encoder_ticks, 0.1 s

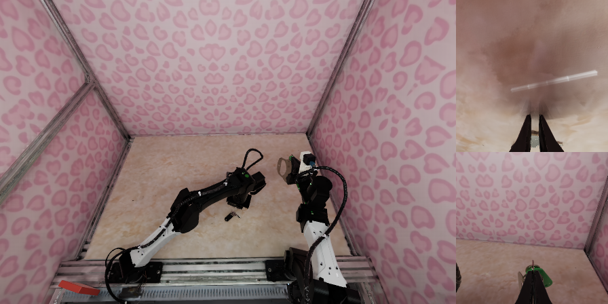R joints -14 50 28 22 -22 1, 339 -325 273, 99 14 -2, 14 -99 -1, 1. L joints -59 151 141 -84 -5 -41, 266 -100 15, 3 12 -99, -30 -94 -13, 9. Camera -118 -65 885, 64 0 -77, -1 -100 -1
1886,2619,2363,2302,1798,2055,1,1380,3768,3653,1087,1993,1585,9

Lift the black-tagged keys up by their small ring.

1886,2619,2363,2302,1798,2055,0,1383,3768,3650,1071,2001,1583,9
